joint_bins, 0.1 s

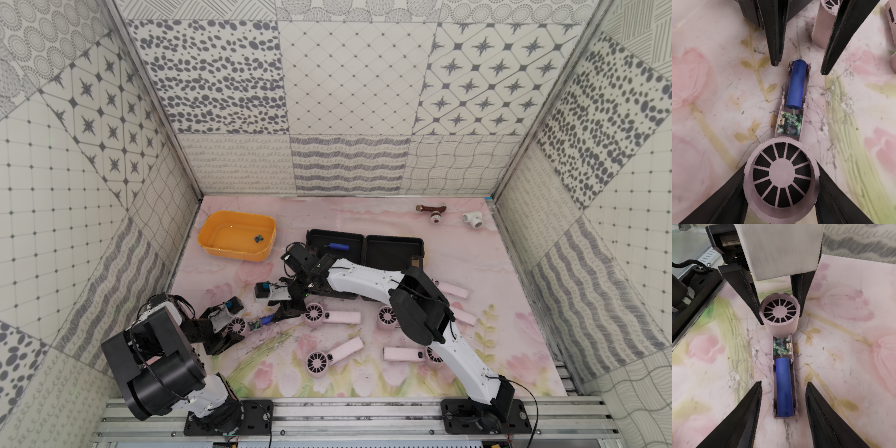R joints 55 141 113 -31 -37 -42, 248 225 55, -26 69 -67, 95 32 -4, 43. L joints 38 83 34 -45 39 98, 204 330 34, 33 -55 -77, -85 -53 1, 58. Camera -120 62 886, 64 -1 -77, -1 -100 1

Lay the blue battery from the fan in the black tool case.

128 129 128 130 128 128 125 128 128 128 128 128 128 112
